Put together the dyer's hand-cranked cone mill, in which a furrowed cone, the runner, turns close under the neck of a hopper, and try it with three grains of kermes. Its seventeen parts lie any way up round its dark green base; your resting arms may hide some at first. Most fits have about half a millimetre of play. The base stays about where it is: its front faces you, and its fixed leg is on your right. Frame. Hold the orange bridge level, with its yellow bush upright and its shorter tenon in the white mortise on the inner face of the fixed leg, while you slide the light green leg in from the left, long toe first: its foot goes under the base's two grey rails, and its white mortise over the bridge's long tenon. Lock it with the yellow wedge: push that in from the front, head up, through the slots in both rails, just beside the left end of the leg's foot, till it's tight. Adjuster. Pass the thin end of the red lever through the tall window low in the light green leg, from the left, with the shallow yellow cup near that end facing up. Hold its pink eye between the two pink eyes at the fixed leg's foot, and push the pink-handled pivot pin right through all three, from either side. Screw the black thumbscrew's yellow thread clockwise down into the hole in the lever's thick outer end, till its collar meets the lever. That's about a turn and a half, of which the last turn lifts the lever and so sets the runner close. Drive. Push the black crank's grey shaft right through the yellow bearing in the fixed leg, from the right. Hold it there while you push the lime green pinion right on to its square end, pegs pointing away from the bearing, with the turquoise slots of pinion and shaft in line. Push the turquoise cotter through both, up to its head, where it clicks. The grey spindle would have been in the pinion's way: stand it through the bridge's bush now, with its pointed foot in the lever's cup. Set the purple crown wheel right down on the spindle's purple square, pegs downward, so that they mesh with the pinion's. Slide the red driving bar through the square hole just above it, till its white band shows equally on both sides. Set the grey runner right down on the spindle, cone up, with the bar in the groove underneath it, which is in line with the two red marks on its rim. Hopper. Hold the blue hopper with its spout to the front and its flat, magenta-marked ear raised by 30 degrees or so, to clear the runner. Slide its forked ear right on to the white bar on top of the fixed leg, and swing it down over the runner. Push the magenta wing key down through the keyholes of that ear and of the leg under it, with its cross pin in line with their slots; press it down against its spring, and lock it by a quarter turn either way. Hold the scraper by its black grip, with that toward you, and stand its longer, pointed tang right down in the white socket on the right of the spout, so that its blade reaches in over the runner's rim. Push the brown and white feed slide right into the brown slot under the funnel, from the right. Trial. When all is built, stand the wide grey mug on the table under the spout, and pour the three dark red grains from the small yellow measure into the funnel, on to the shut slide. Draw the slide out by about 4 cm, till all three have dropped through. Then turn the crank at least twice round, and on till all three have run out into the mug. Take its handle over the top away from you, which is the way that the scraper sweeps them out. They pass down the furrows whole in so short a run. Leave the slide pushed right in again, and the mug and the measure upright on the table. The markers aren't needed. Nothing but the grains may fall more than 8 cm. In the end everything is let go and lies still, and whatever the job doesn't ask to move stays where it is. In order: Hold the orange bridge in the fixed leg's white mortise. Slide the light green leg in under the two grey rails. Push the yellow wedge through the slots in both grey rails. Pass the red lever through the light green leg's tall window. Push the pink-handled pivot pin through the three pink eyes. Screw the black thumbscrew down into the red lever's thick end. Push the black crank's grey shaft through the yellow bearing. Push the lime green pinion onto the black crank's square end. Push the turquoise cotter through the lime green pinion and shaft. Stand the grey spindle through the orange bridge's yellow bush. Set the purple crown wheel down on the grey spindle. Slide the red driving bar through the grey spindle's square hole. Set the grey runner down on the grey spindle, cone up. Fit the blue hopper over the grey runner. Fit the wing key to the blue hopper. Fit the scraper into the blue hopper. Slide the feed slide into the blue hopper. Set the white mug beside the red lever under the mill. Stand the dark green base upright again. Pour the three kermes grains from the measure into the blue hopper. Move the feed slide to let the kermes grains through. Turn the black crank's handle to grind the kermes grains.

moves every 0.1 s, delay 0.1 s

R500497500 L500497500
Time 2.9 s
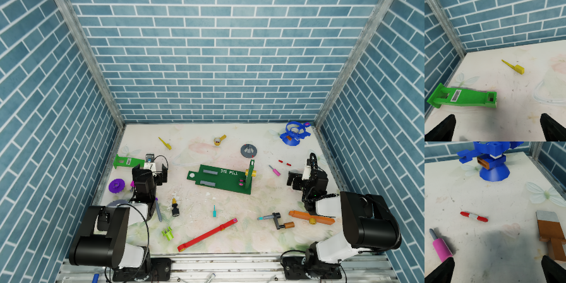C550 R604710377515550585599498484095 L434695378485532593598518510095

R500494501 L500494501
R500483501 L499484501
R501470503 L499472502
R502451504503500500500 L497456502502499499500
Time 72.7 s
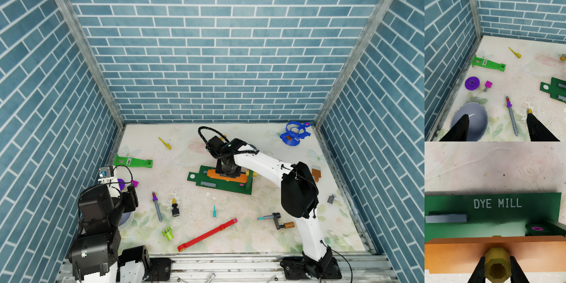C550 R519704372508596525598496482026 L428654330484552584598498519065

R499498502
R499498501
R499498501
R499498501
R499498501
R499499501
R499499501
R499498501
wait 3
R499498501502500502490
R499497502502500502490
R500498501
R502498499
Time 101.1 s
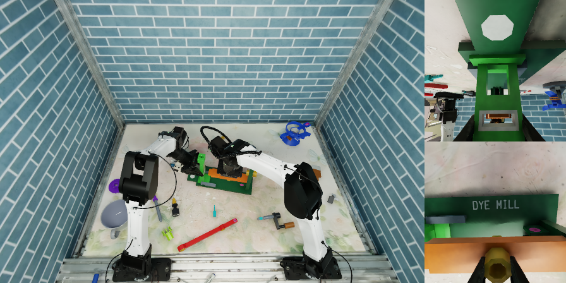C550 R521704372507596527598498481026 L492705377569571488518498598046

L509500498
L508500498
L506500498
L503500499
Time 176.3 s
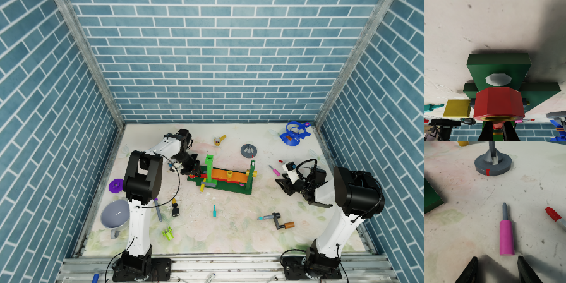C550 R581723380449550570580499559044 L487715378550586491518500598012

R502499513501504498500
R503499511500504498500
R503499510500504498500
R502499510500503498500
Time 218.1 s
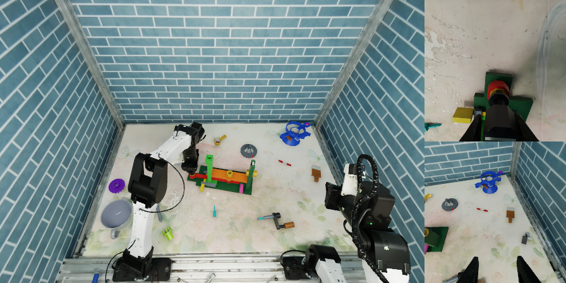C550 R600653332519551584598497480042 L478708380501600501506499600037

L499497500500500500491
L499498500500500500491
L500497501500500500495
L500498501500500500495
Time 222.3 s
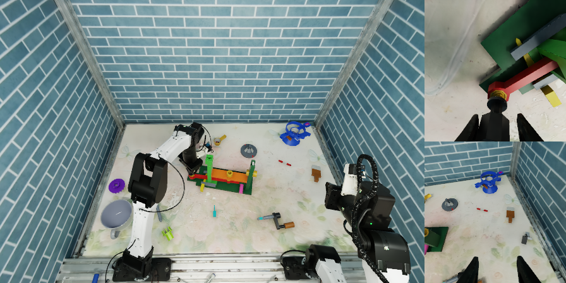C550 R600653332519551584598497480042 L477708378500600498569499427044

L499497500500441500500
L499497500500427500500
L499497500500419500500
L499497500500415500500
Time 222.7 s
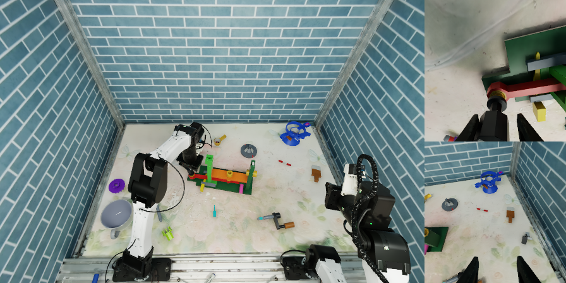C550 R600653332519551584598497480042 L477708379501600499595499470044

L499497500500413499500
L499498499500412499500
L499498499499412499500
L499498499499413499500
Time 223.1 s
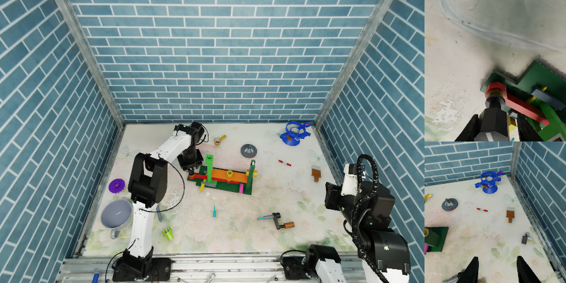C550 R600653332519551584598497480042 L478708379502600500588498547044

L499498499500413499500
L500498498499427499500
L500498498499441499500
L500498498499462499500
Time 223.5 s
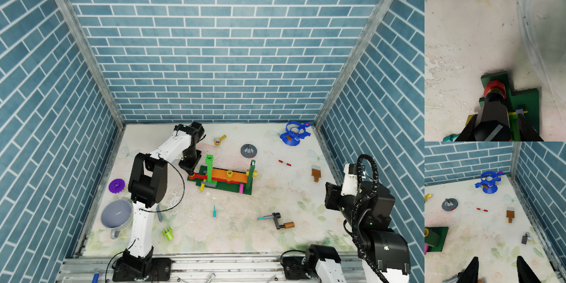C550 R600653332519551584598497480042 L478707380501600501532498595044

L500498498499477500500
L500498498500487500500
L500498498500492500500
L500498498499495500495
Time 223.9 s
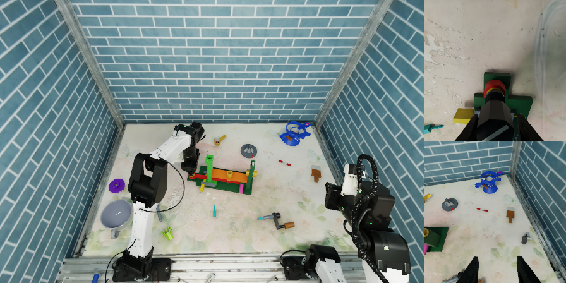C550 R600653332519551584598497480042 L478707380501600502510498600044

L499498498499496500495
L499498498499498500491
L500499498499499500491
L500499498499500500491
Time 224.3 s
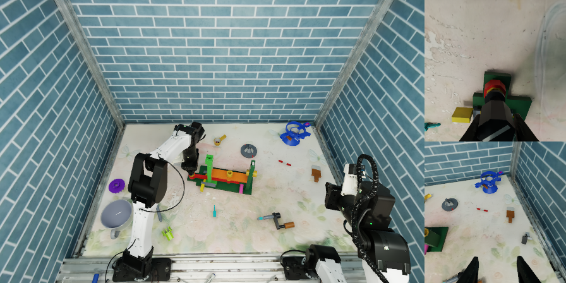C550 R600653332519551584598497480042 L478707380501600502506498600035

L500499499500500500491
L500499500500500500491
L500499499500500500495
L500499500500500500495
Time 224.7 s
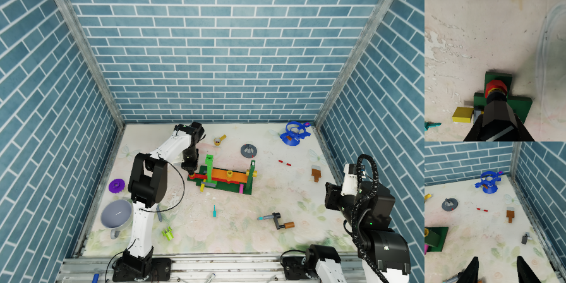C550 R600653332519551584598497480042 L478707380501600501506499600031

L500499500500508500495
L500499500500515500506
L500499500500534500500
L500499500500550500500
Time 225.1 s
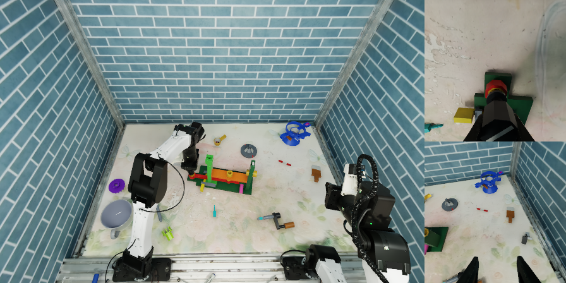C550 R600653332519551584598497480042 L478707380501600501509499600031

L500500499500563500500
L501500499500570501500
L501500499500573501500
L500500500500575501500
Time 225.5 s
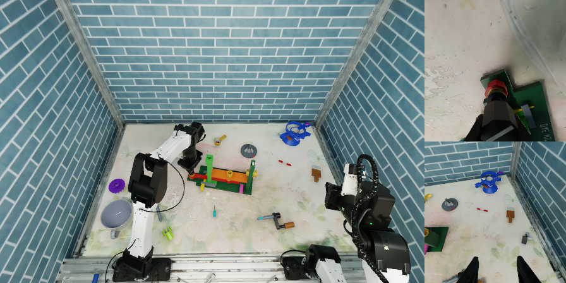C550 R600653332519551584598497480042 L478707380502600500555499584031

L499500500500576501500
L500500501500577501500
L500500501500577501500
L500501501500577500500
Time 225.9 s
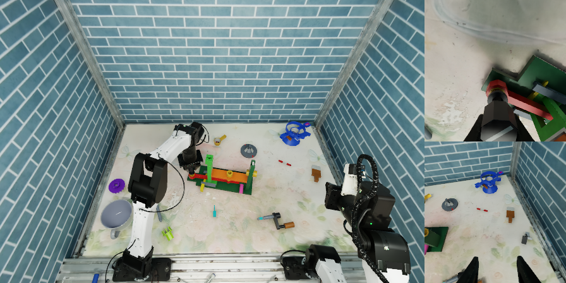C550 R600653332519551584598497480042 L478707378502600499598499521031

L500501501501576500500
L501501501501576500500
L501502501501564500506
L500500500500500500500
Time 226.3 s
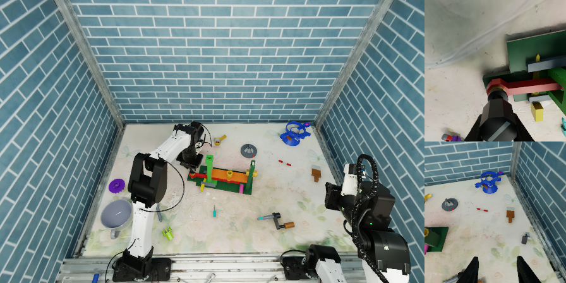C550 R600653332519551584598497480042 L477707379502600499593498464031

L500500500500500500500
L500500499500497500500
L501500503
L501500503
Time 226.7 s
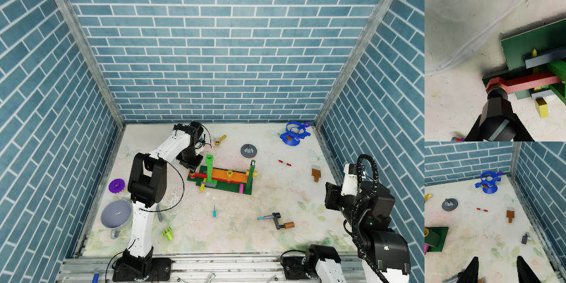C550 R600653332519551584598497480042 L477707379502600499588498453031

L501500503502502500514
L501500503502502500513
L501500503502502500510
L501500503
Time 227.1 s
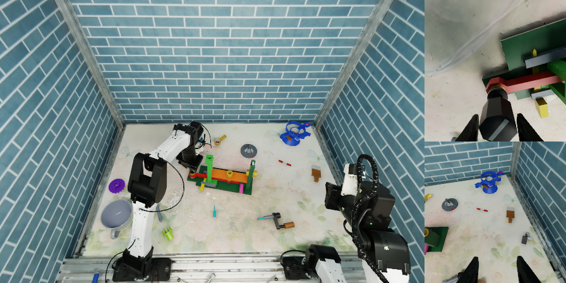C550 R600653332519551584598497480042 L477707379502600499588498453043

L501500503
L501500502
L502500500500491500500
L502501499500481500500
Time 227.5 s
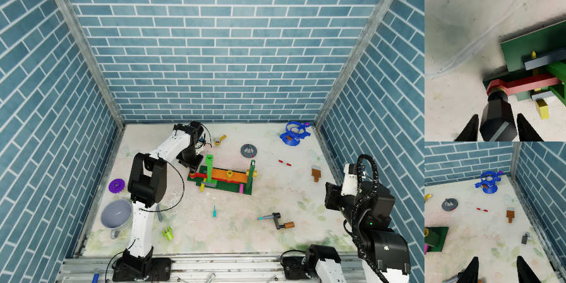C550 R600653332519551584598497480042 L477707380502600500588498452044

L502501498499459499500
L502502497499440499500
L501502497499425499500
L500502497499417499500
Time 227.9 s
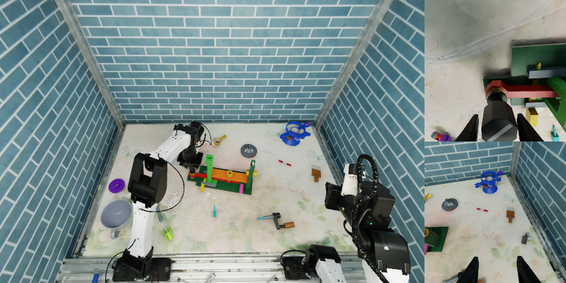C550 R600653332519551584598497480042 L478707380503600501599498485044

L500501497498413499500
L499501498498410499500
L499500497498410500500
L498500497497410500500
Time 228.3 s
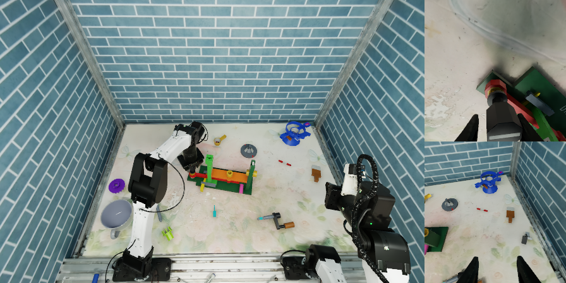C550 R600653332519551584598497480042 L479707380503600502586497551044

L498500497497425500500
L498501497497438500500
L498502496497459501500
L498502496497475501500
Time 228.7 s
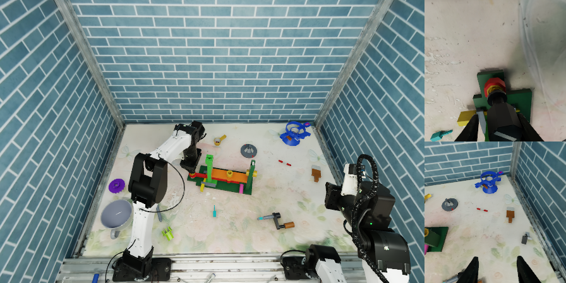C550 R600653332519551584598497480042 L479707382503600504525496597044

L497502496497486501500
L498502496497492501500
L498502496497494501493
L498502496497495501493
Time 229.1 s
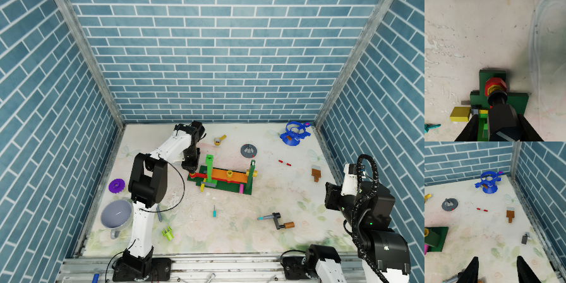C550 R600653332519551584598497480042 L479707382502600504512496599044

L497502496497497502486
L498503496497498501486
L498504496497499501486
L499504498498500501486
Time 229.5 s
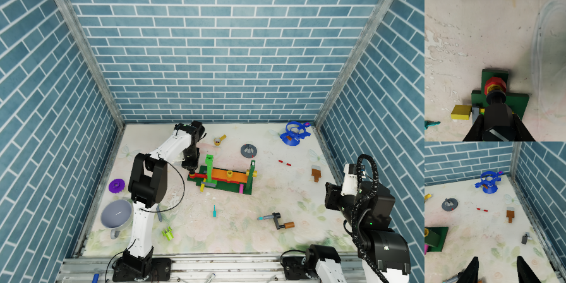C550 R600653332519551584598497480042 L479706381502600503508497600032

L499504499498500501493
L499504500499500501493
L499504500499506501493
L499504500500512501490
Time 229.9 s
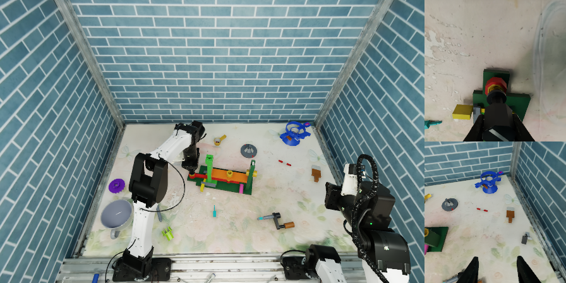C550 R600653332519551584598497480042 L479706381501600502507498600032

L499504500500527501490
L500500500500500500490
L500500500500500500490
hold
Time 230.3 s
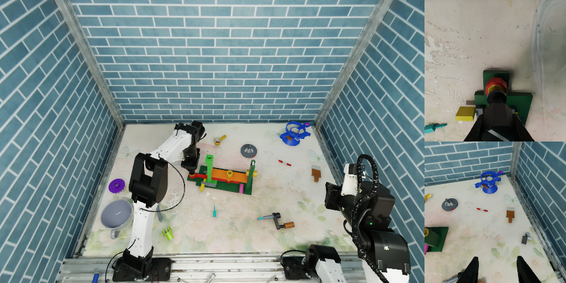C550 R600653332519551584598497480042 L478706380501600501515499599031

hold
hold
L500500501501498500520
L500500502501498500520
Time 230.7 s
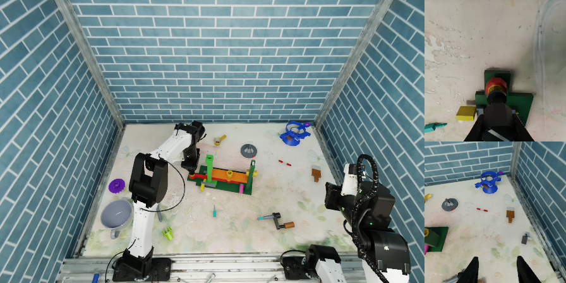C550 R600653332519551584598497480042 L478706380501600501513499599033

L500500501501499500515
hold
hold
hold
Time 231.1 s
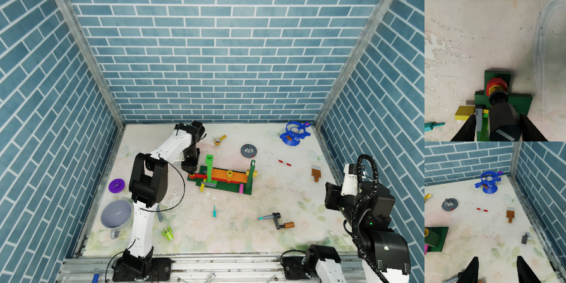C550 R600653332519551584598497480042 L478706380501600501511499599049

hold
hold
hold
hold
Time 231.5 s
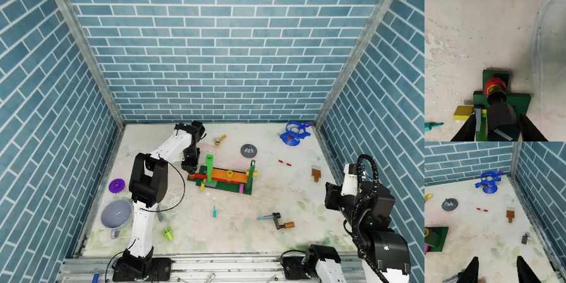C550 R600653332519551584598497480042 L478706381501600502511498599049

hold
hold
hold
hold
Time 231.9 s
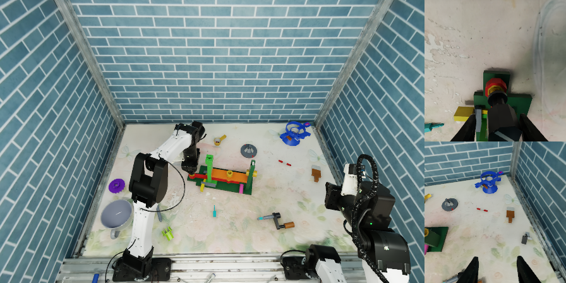C550 R600653332519551584598497480042 L478707381501600501511498599049

L500498500
L500496500
L500494500
L500492500
L500490500
L500488500
L501486501
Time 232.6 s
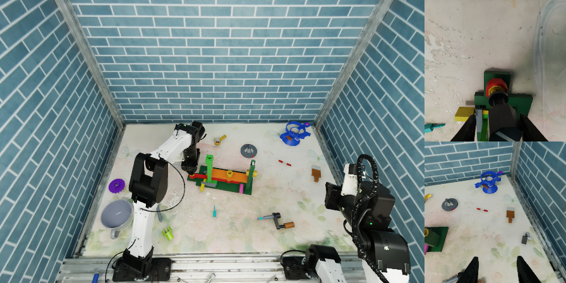C550 R600653332519551584598497480042 L478707380501600501512499599049

L501485501
L500485500
L500486499
L500485499
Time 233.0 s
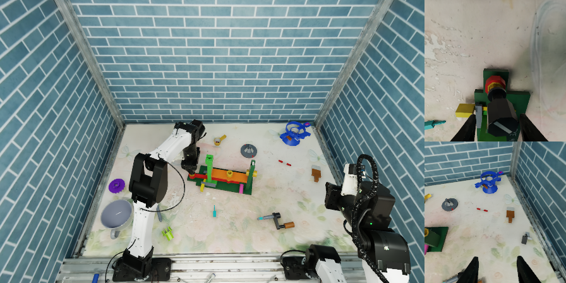C550 R600653332519551584598497480042 L478705381501600501512499599049

L500484500
L500484500
L499485499
L499486499500498500500
